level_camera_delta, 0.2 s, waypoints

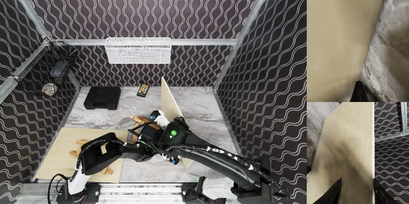R 110 514 295, 37 46 80, 54 -81 22, 51. L 120 790 315, 70 55 45, -47 84 -28, 0. Camera 800, 0 78 63, 100 0 0

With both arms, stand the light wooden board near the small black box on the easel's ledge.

R478506501500503508499 L499504498499501501500
